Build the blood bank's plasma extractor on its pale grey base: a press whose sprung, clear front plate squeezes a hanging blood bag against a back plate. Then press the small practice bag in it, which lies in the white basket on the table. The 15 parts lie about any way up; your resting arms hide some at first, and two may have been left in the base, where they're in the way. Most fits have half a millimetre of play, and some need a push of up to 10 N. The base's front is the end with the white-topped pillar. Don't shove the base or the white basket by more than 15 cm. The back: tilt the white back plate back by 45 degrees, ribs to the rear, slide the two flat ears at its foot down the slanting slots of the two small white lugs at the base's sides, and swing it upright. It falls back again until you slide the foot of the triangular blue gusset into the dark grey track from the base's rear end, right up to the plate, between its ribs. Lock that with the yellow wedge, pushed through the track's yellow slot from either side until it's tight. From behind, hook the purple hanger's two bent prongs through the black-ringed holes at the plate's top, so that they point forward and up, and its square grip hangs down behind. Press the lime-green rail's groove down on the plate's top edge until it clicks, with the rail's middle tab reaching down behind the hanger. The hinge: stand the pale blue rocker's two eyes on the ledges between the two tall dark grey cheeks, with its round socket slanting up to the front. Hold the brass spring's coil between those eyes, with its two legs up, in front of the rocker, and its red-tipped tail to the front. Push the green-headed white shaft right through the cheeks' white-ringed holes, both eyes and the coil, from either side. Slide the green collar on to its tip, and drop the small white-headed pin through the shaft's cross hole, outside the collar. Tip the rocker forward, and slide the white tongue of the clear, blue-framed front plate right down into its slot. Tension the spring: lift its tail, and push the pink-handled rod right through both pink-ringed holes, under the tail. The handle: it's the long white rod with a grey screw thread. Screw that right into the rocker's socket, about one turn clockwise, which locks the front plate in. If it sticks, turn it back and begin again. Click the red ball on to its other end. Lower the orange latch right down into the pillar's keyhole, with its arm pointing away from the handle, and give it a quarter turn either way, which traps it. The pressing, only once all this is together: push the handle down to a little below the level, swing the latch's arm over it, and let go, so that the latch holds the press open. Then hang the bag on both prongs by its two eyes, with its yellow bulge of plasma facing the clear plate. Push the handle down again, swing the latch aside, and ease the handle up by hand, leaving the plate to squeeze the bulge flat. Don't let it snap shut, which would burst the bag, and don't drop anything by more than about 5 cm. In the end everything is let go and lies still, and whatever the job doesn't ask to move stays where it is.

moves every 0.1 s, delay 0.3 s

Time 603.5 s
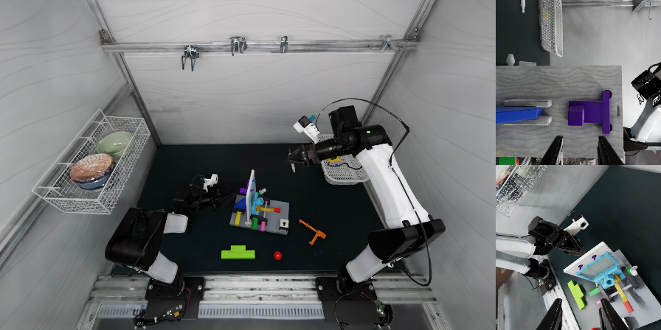C549 R530623362416551515547557568031 L485667359596500529500400499032

L498501498
L498501498
L498501499
hold
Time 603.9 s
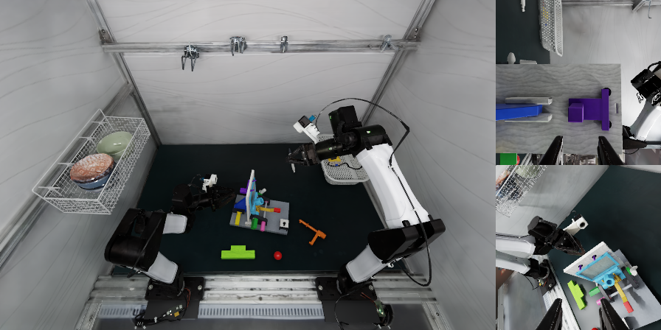C549 R530623362416551515547557568031 L485667359596500528500400499032

hold
hold
hold
R492510493501497497522
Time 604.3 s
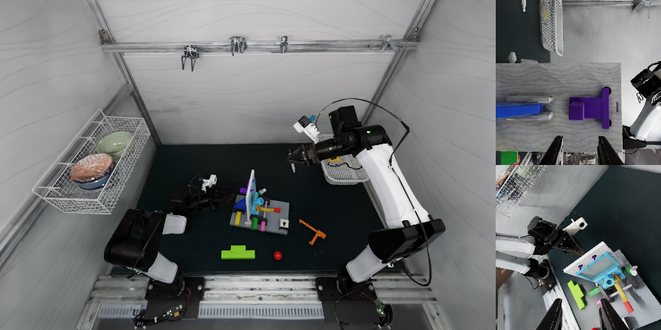C549 R530623362416551515547557568031 L484667358596500529500400499032

R484521485503494494522
R475537473506489489512
R469545465511485485500
R471549462515483484500
R475551463517483484500
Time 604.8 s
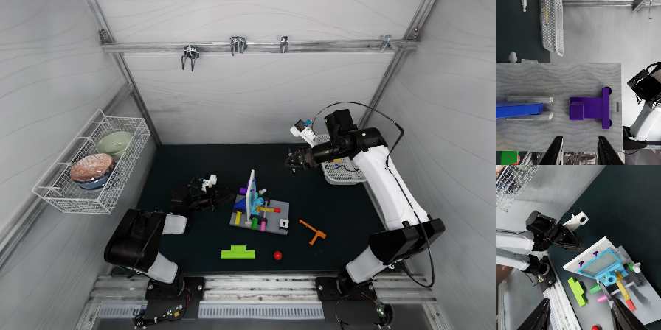C549 R527627359417554511546557568052 L484667358596500529500400500032

R481553465519483484500
R484554466520483485500
R487555467521483486500
R489555468521482487500
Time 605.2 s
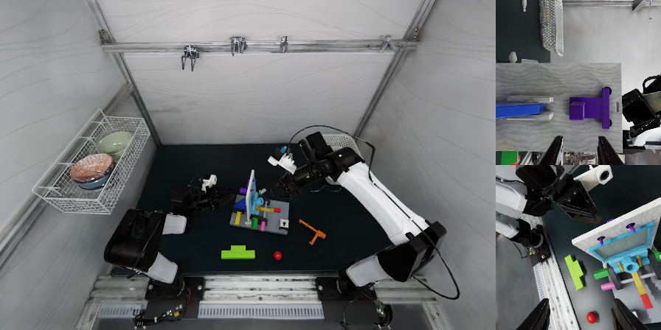C549 R517645343425567498538545581052 L484667358596500529500400500032

R491556470522482488500
R491557472522482489500
R491558476521484491500
R489557481520485493500
